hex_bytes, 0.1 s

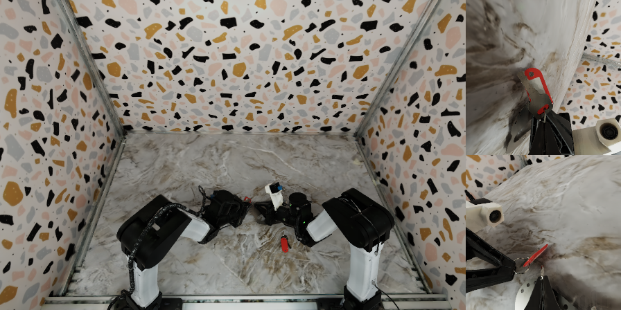R 115 851 461, -77 37 53, 64 38 67, 2. L 78 829 450, 67 48 57, 23 -86 45, 2. Camera 875, 2 77 64, 100 -2 0

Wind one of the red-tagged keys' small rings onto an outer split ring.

800800800800800800FFF800800800800800800FFF
